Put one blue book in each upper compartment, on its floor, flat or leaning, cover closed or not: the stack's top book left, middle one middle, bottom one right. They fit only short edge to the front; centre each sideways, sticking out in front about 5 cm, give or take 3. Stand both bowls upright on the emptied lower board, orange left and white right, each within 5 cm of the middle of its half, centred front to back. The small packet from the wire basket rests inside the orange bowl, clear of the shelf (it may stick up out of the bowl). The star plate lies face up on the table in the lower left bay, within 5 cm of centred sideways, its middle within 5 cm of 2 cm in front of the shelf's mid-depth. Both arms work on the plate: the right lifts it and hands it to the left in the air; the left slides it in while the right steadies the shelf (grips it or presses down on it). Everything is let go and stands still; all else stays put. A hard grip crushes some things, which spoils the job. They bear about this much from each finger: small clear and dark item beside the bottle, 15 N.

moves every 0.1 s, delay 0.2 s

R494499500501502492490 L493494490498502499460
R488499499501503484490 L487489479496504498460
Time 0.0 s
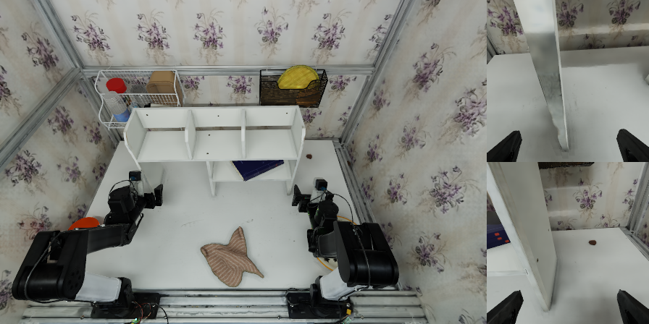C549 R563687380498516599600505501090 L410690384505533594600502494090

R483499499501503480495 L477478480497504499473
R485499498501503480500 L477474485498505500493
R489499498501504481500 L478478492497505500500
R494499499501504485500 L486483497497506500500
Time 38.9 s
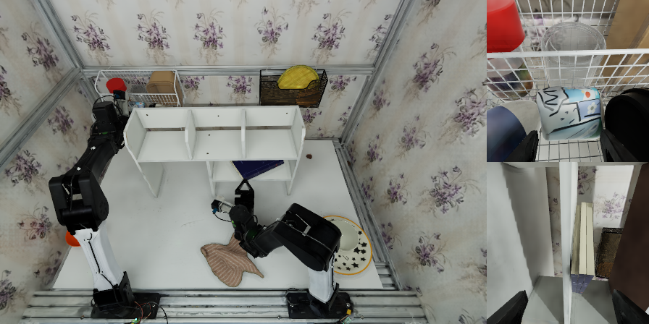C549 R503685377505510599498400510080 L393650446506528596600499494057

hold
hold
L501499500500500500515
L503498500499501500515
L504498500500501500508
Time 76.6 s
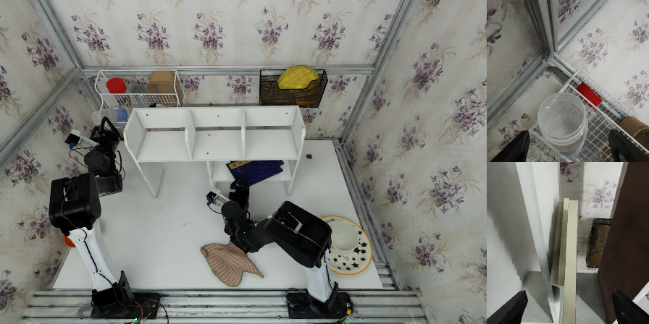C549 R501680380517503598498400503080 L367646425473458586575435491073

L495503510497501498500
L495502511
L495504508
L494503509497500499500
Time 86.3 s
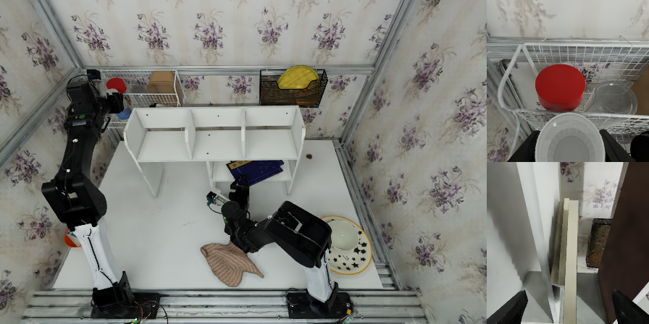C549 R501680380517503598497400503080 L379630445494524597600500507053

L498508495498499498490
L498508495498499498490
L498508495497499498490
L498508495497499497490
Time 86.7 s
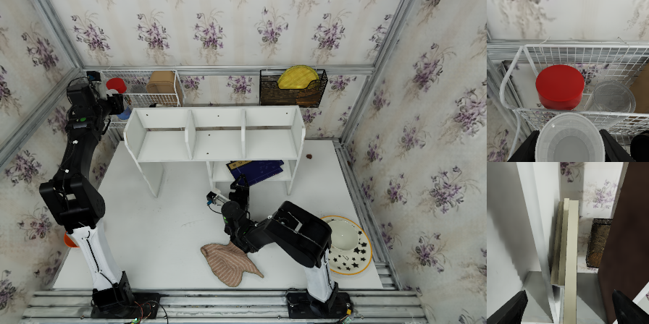C549 R501680380517503598497400503080 L379630445494522597600500506053

L498508496496499497490
L498508496496499497490
L498508496496499498490
L498508496496499498490
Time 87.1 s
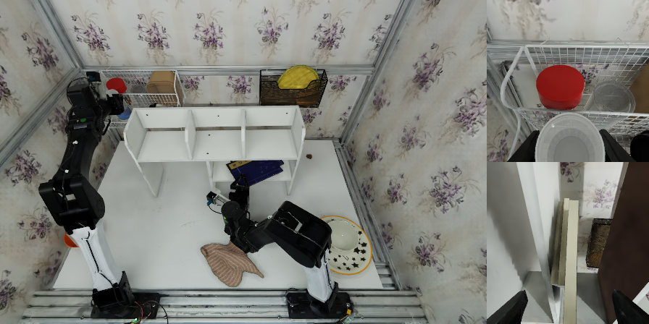C549 R501680380517503598497400503080 L379630445494521598600500507053

L498508496496500498490
L499507496496500499490
L500507497497500499490
L500507499
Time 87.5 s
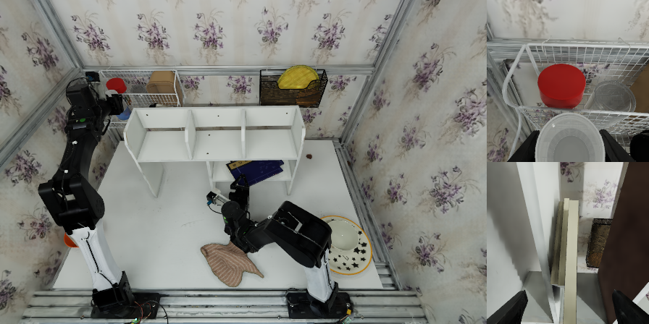C549 R501680380517503598497400503080 L378630444493522597600498507053

L500506500
L500505501
L500505501
L500505501
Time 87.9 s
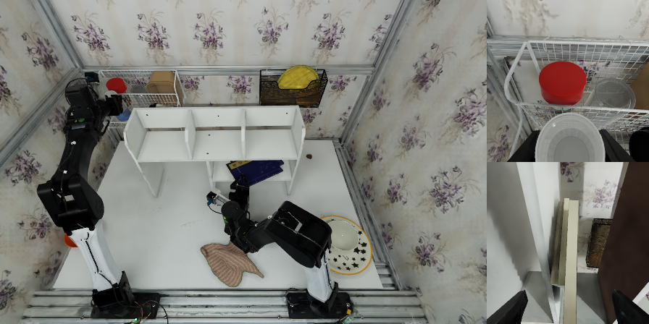C549 R501680380517503598497400503080 L378631443493523597600498507053

L500505501
L500505501
L500505501
L500504501
L500505501
L500504501
L500504501
L500504501499500500519
L500504501499500500519
L499502501500500500514
L499490503505500501500
L499482503507500502500
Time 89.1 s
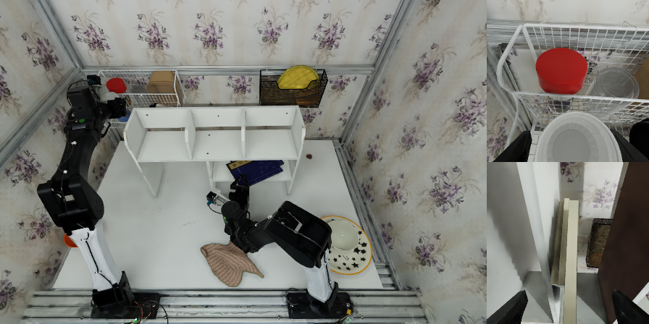C549 R501680380517503598497400503080 L378635443494529595600497507071

L499481503507500502500
L499482503507500502500
L499484502506500502500
L500487502505500501500
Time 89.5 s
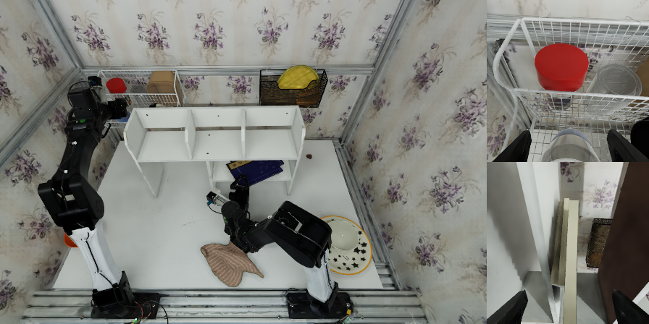C549 R501680380517503598497400503080 L378636443494530595600497507071

L500491501503500501500
L500494500
L500496499
L500497499
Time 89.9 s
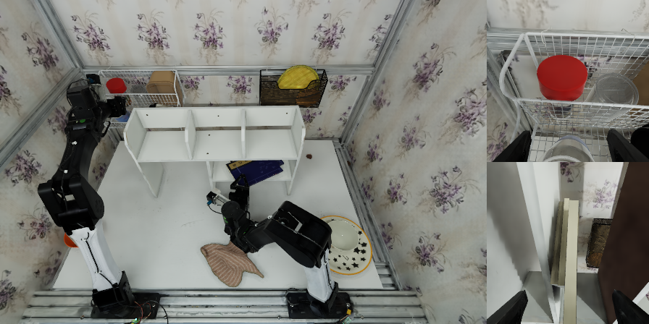C549 R501680380517503598497400503080 L378633444494525597600498507071

L500497499
L500497499
hold
hold
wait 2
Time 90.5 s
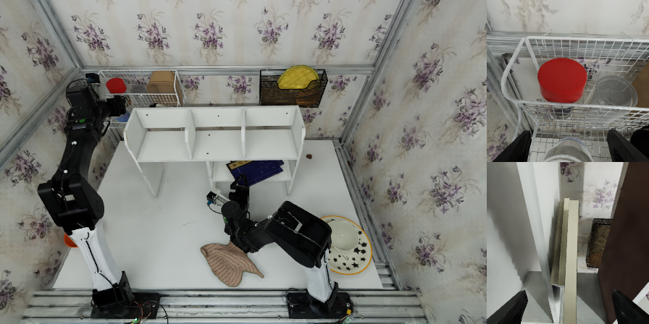C549 R501680380517503598497400503080 L378632444494524597600498507071

L500501498
L500501496
L500502494
L500503493
L500501493
L501494493
L502488493
L503488493
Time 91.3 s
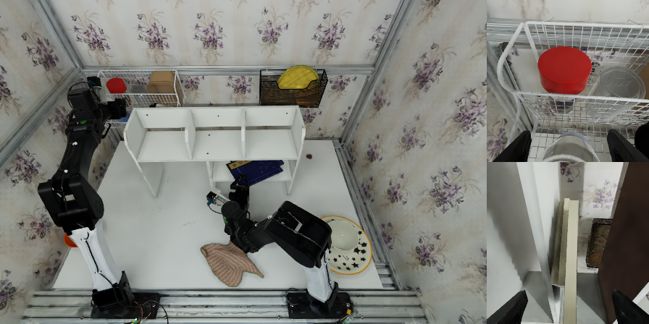C549 R501680380517503598497400503080 L377636444493527596600497508071

L503488493
L503489493
L503489495
L502492497
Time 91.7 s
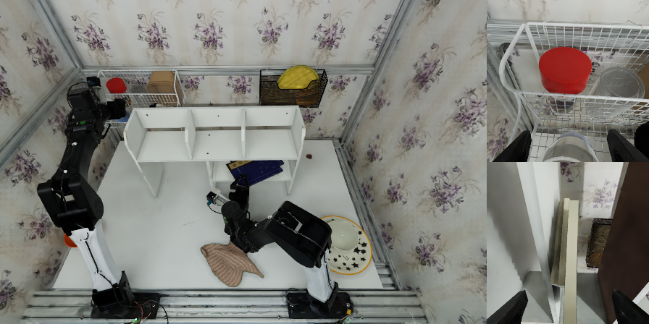C549 R501680380517503598497400503080 L377635443493526596600497508071

L501498499
L500503501
L500505501
L500504501
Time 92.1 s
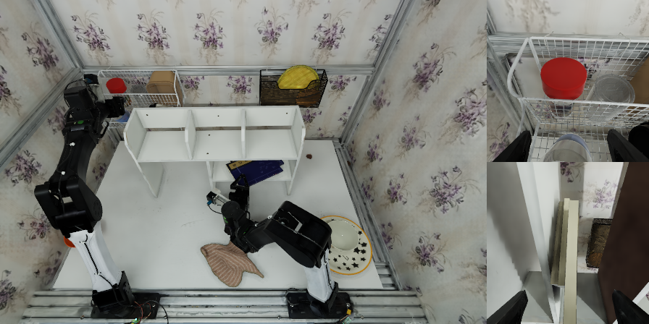C549 R501680380517503598497400503080 L378632442494523597600498507071

L500504501
L500504501
L500504501
L500504501
L500504501
L500504501
L500500504501500500500
L501497506502499500500
L501494509504500500500
L502492511505499501500
L501490514506499501500
L501491516507499501500
L503493517506500500500
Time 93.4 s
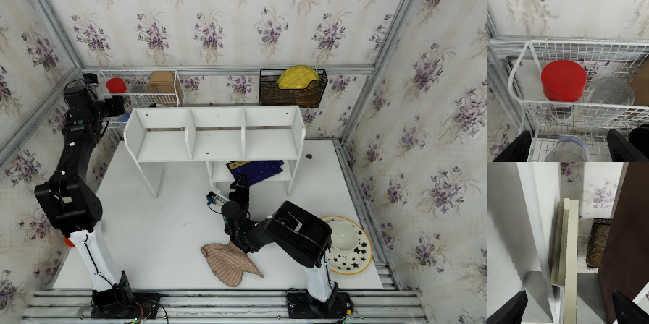C549 R501680380517503598497400503080 L378630442494522597600498507071

L504495517506499500500
L505495516506499500500
L505495515506499500500
L505495515506499500500
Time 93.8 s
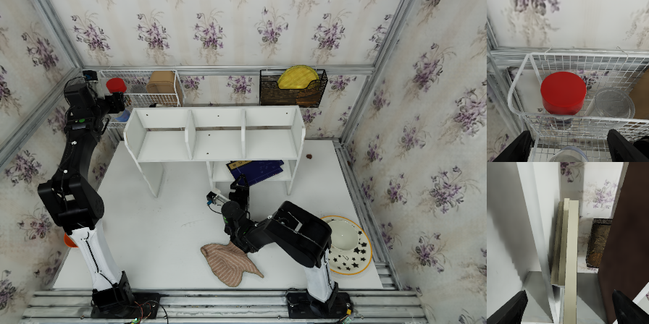C549 R501680380517503598497400503080 L378628445494517598600498507071

L503496515506499500500
L503497514505499500500
L502498514504499500500
L502498514503499499500
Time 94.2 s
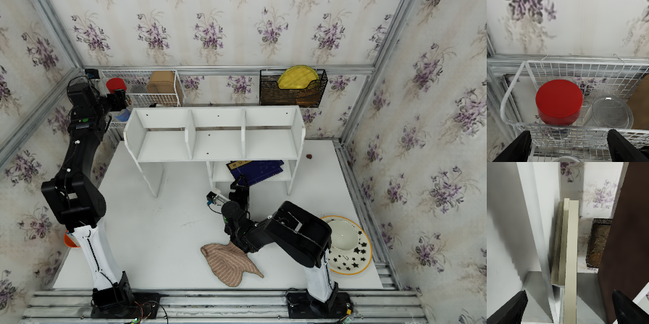C549 R501680380517503598497400503080 L379627448494513599600498506071

L502499513503499499500
L502501511
L502504509
L502504508
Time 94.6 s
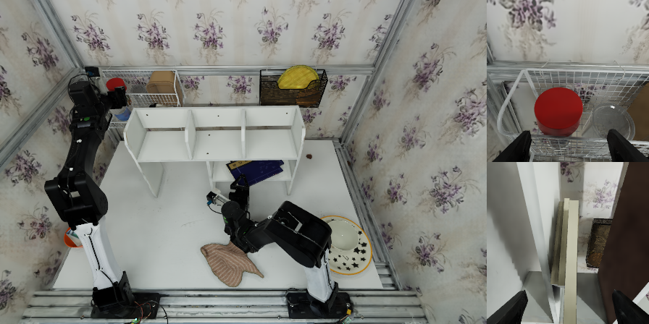C549 R501680380517503598497400503080 L379625450494510599600498506071

L503505507
L502505507
L502504506
L501502504
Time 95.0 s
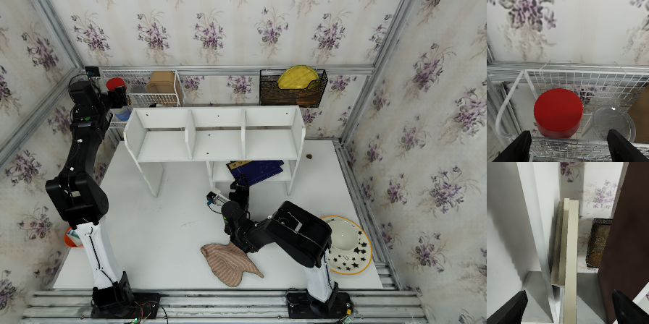C549 R501680380517503598497400503080 L379625450494510599600498507071

L499499501
L499496500
L500496500
L500497500
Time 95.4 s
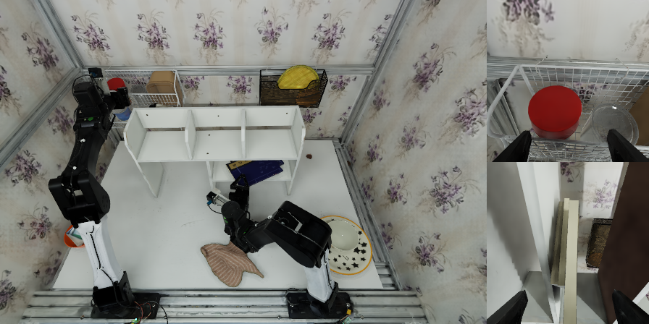C549 R501680380517503598497400503080 L380627452493510599600497507071

hold
hold
hold
L500503500500500501500
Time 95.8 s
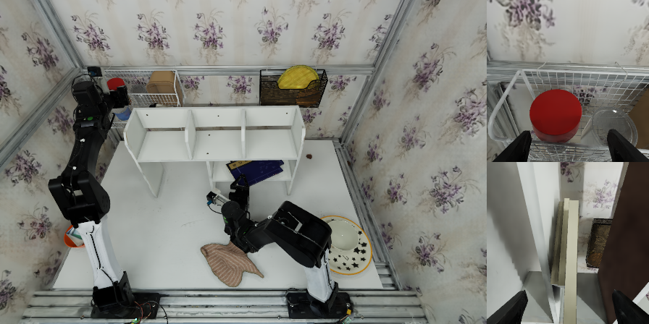C549 R501680380517503598497400503080 L380626452493509599600497507071

L499505500
L498508500500500502500
L498513500
L498513500
L499508499
L499502498
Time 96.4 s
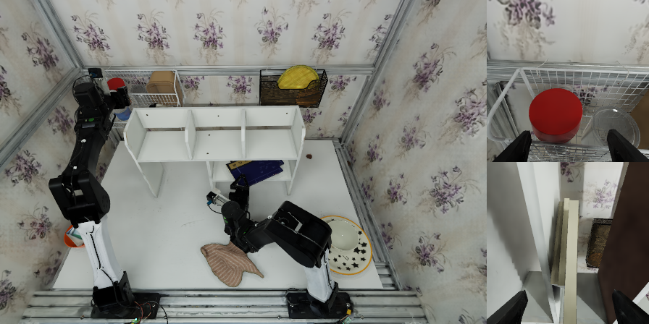C549 R501680380517503598497400503080 L380627452493508599600497507071

L499502498
L499503498
L499504498
L499503497
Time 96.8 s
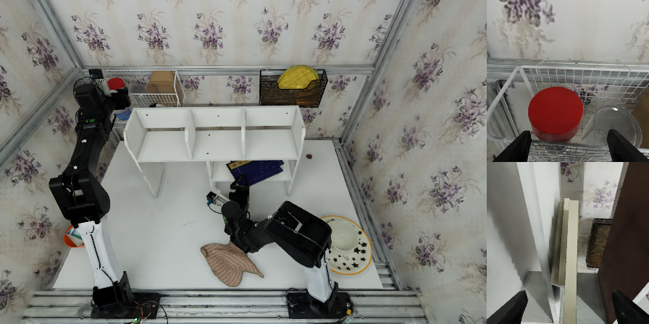C549 R501680380517503598497400503080 L379628453493508599600498507071

L499500497
L499496497
L500491497
L500491497
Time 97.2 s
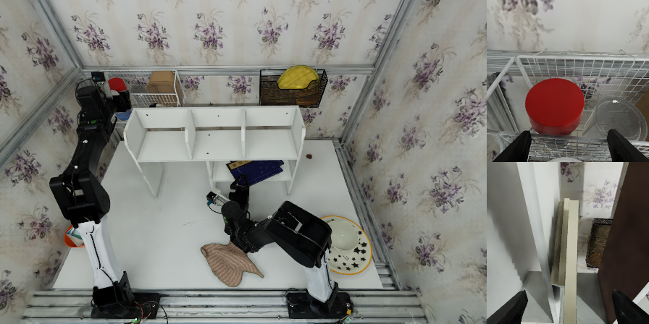C549 R501680380517503598497400503080 L379631453493510599600498507071

L501491497
L501491497
L501491497
L501492497
L500494498
L500497499
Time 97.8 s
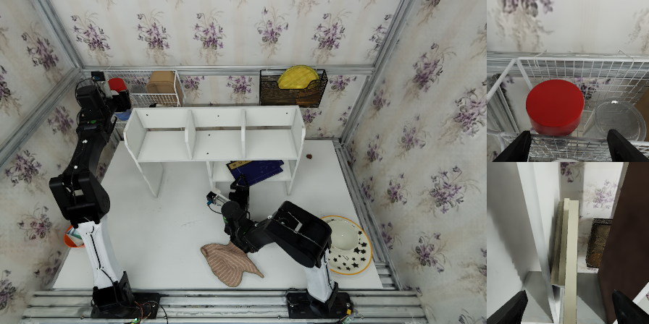C549 R501680380517503598497400503080 L379630453493510599600499507071

hold
hold
L500502501
L500502501499500500493
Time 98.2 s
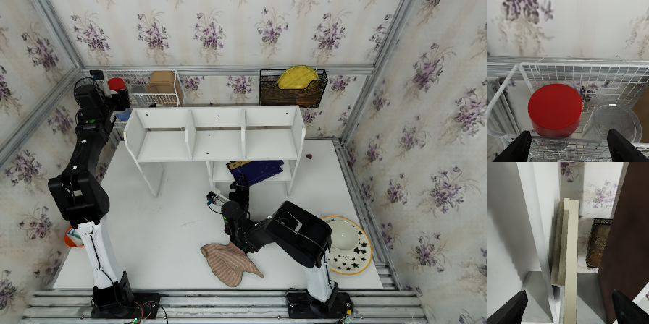C549 R501680380517503598497400503080 L380628452493509599600499507071

L500502501499500500493
L499501501499500500486
L499502501499500500486
L500501501499500500486
L500503501499500500486
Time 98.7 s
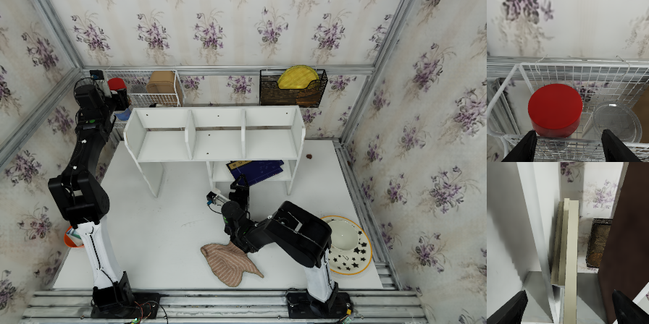C549 R501680380517503598497400503080 L380628452493508599600499507057

L500503501499500500486
L499503501500500500486
L500502501500500500493
L500502501500500500493
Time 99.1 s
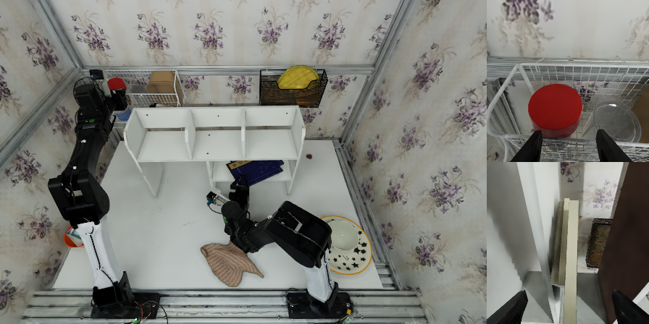C549 R501680380517503598497400503080 L380628452493509599600499507050

L500502501500500500493
L500502501
L500502501
L500502501
L499502501
L499502501
L500502501
L500502501
L500502501
L499502501
L500502501
L500502501
L500502501
L500503501
L500503501
L500505500497500500490
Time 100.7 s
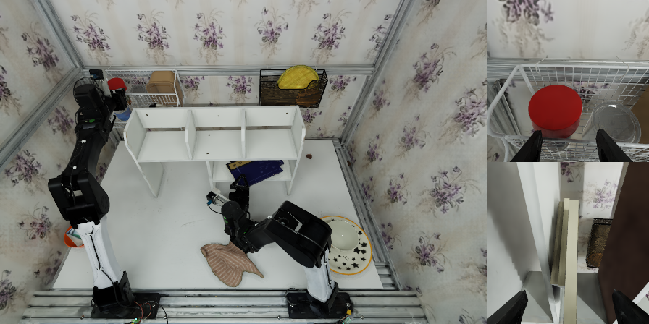C549 R501680380517503598497400503080 L380628452493508599600499507050

L500507499495500499490
L499507499494500499490
L499505498494500499490
L500505498495500499490
L500504498496500499490
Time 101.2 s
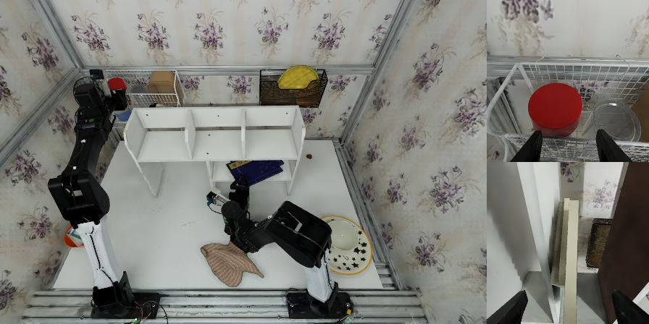C549 R501680380517503598497400503080 L380628452493510599600499507050

L500504498495500499490
L500503498495500499490
L500502498495500499490
L499502498496500499490
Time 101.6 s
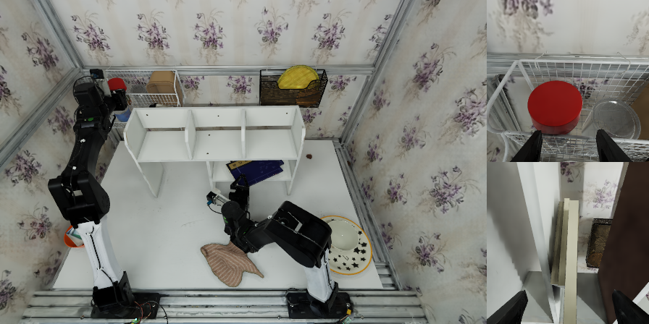C549 R501680380517503598497400503080 L380629451493513599600499507050

L499503499497500500490
L499504499
L499503500
L499502500
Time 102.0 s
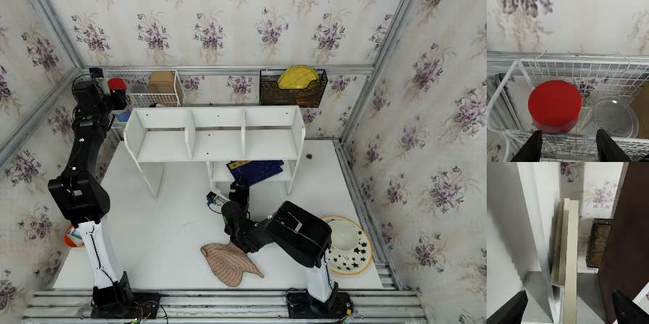C549 R501680380517503598497400503080 L380628451493515599600499507050

L499502500
hold
hold
hold
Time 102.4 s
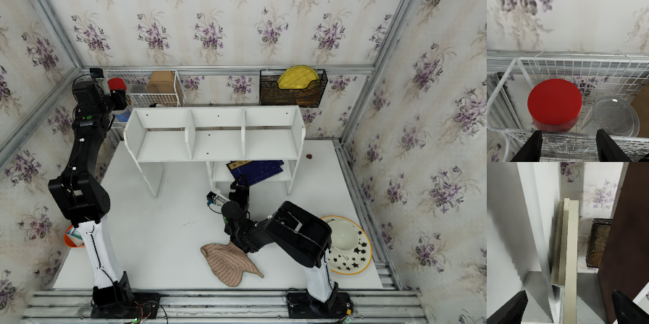C549 R501680380517503598497400503080 L380629451493516598600499507050

hold
L499500499500500500517
L499500499500500500517
L499500499500500500513
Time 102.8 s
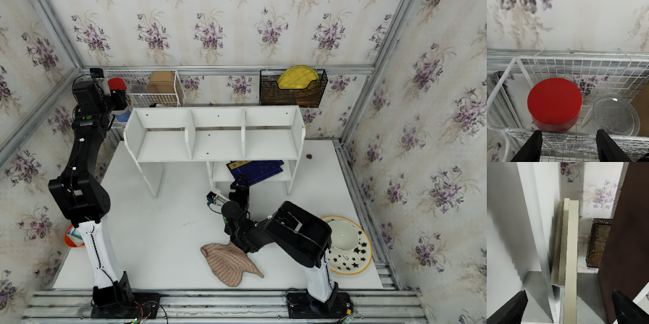C549 R501680380517503598497400503080 L380629451493517598600499507051

hold
hold
hold
L501500498
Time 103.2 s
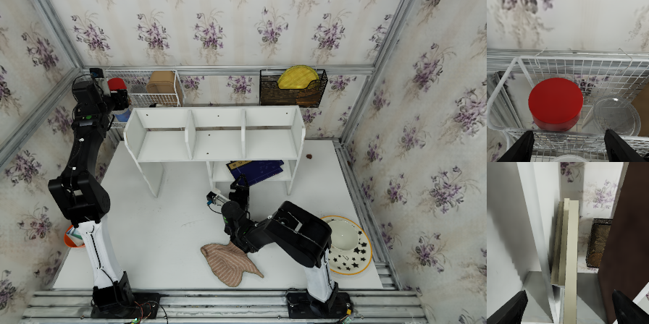C549 R501680380517503598497400503080 L380629451493517598600499507065

L501499497
L501500496
L501497494
L501494492
L502487490
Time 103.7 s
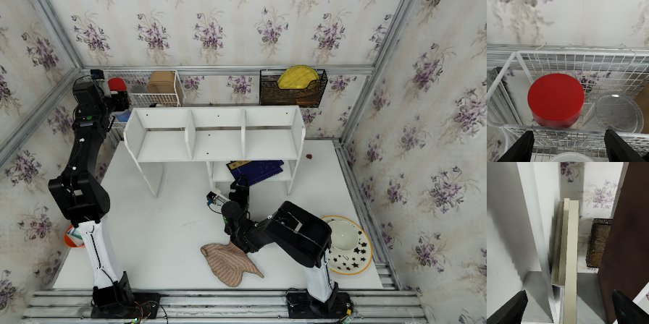C549 R501680380517503598497400503080 L379632451493519598600499507065

L502480490504501500500
L502480491504500500500
L502480492504500501500
L503480493504500501500
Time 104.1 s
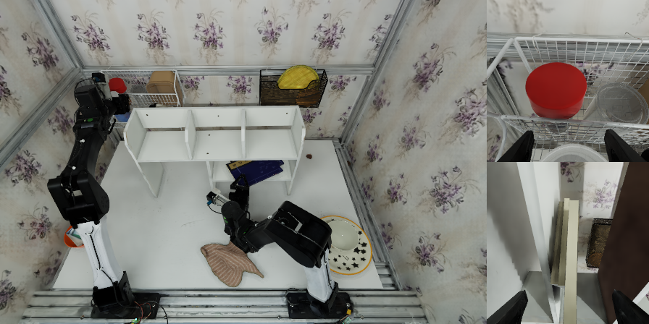C549 R501680380517503598497400503080 L379634450493521598600498507065

L503479493504500501500
L503480493504500501500
L503481493504500501500
L502485495503500500500
L501491498
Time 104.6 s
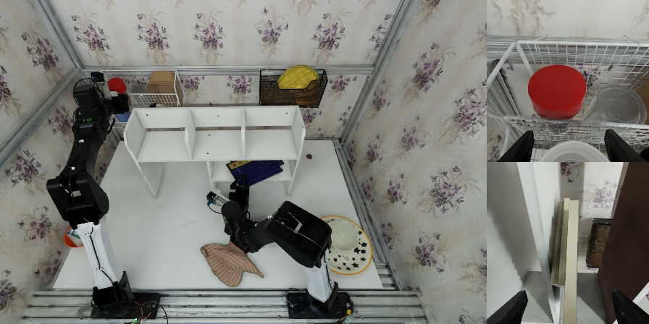C549 R501680380517503598497400503080 L379632450493519598600498507065

hold
L500504502
L501504502
L501504502
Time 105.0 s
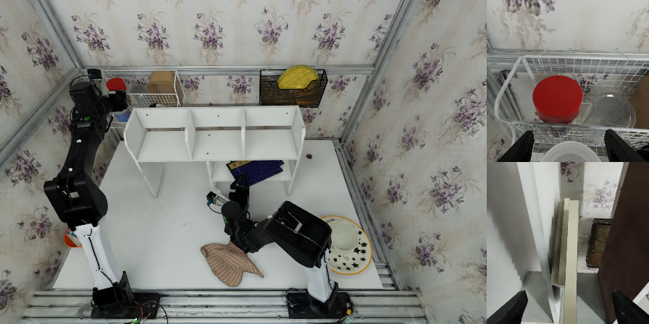C549 R501680380517503598497400503080 L379628448493516598600499507065

L500504502
L499504502
L500503502
L500503502
L500503502
L499504502
L499505502
L499506502
L500507502
L500504493500501500510
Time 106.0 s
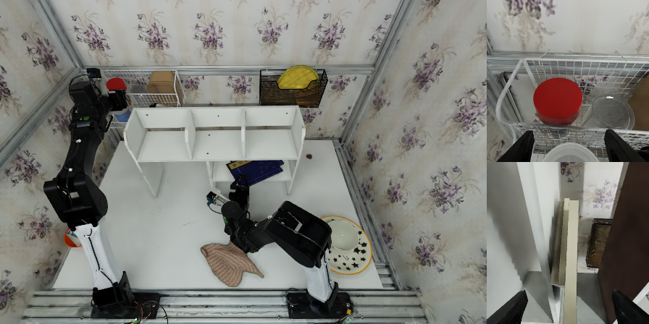C549 R501680380517503598497400503080 L379627448493516598600499507065

L501500485501501501510
L502499472501501501506
L502483460504501501500
L501464450509502502500
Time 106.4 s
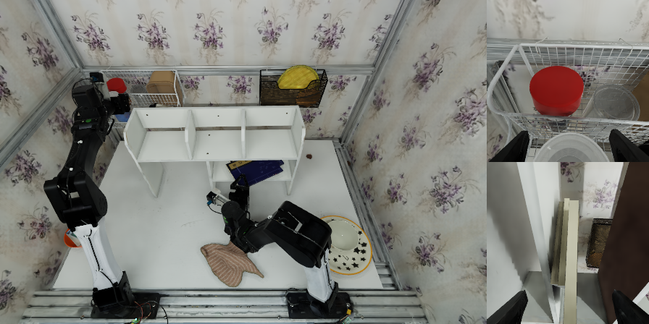C549 R501680380517503598497400503080 L380634448493521598600498507075

L501455446512502502500
L502459454512502502500
L503473456511503497500
L504485457510503492500
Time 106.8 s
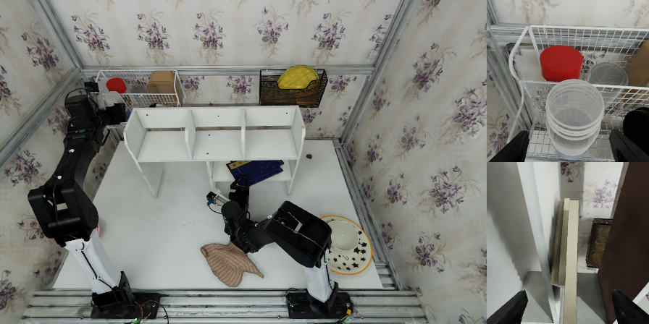C549 R501680380517503598497400503080 L379633434494521598600497507075

L503495457508503489500
L503494456508503487500
L505491455510503486500
L507493453510503485500
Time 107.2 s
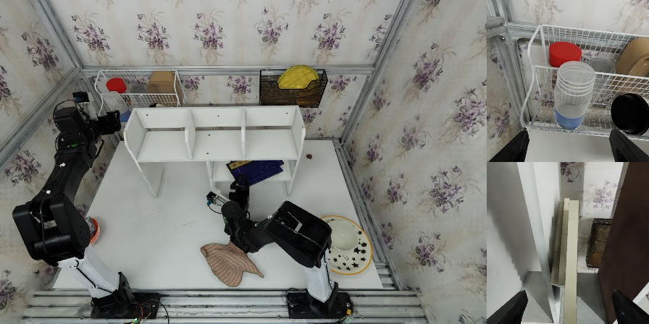C549 R501680380517503598497400503080 L379634422496518598599488506075

L508496454509503485500
L509499455509503485500
L509502456508503484500
L511505456508502484500
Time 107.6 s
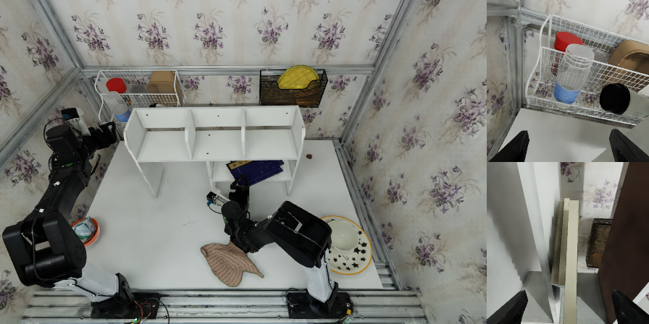C549 R501680380517503598497400503080 L379638410498516599596474506075

L513506457508501484500
L515507458507501484500
L517508460507501484500
L517509461507500483500
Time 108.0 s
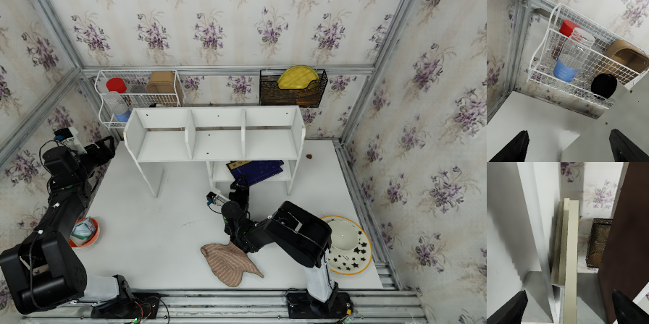C549 R501680380517503598497400503080 L381644397500513599590457505075

L517510464507499484500
L520512467507498483500
L523514470507496482500
L521511475507496485500
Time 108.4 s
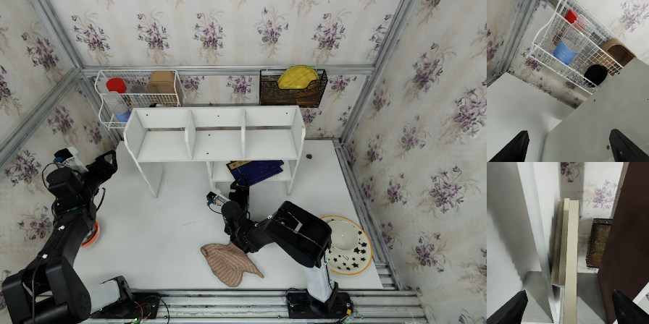C549 R501680380517503598497400503080 L386651384501510599580440505075

L526511482506496484500
L528510487507496484500
L531513489506496484500
L531515492505495483500
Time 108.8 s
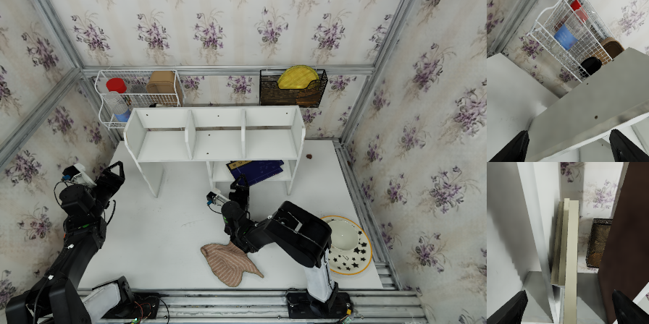C549 R501680380517503598497400503080 L395657377501508600568427505075

L530512494506494483500
L530511496506494483500
L518507496506494487500
L516508499505493486500
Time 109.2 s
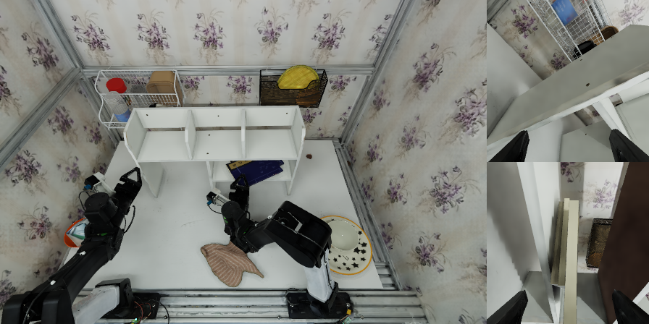C549 R501680380517503598497400503080 L409664376504507600555417504075

L520507500506494485500
L530511502505495483500
L520508499505495487500
L517504502505494486500
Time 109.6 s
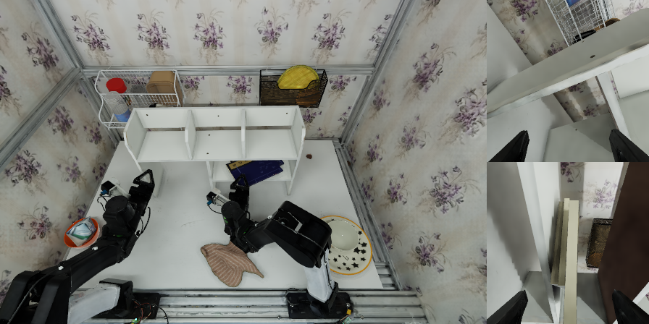C549 R501680380517503598497400503080 L420669377504507600543410504075

L518502504506493484500
L527506508505495482500
L530502514505496481500
L528493520506495479500
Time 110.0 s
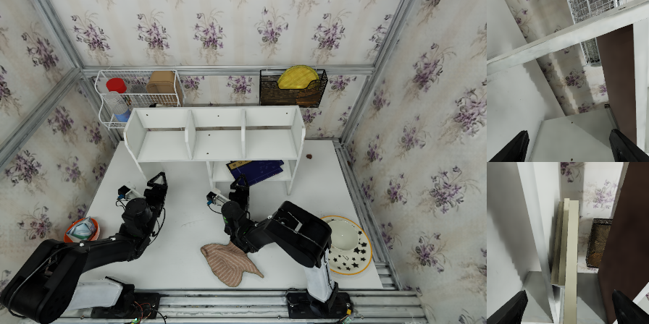C549 R501680380517503598497400503080 L430676379504508600532405507075

L525489522506495479500
L520491527506496481500
L514495532505497483500
L509496532505497485500
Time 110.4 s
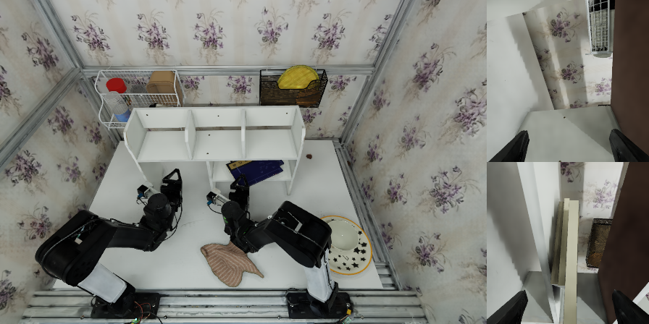C549 R501680380517503598497400503080 L441678386504507600515401506075

L505496532506497489500
L500494530508496492500
L496495529508496495500
L494495518507496496500
